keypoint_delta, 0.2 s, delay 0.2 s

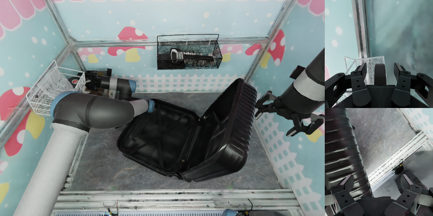R 339 401 254, 0 100 2, 75 1 -66, 85. L -457 557 655, -96 -28 -9, -28 96 -3, 50. Camera 880, 0 78 63, 100 1 0

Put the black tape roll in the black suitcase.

R500500500 L500500500511461501489538498
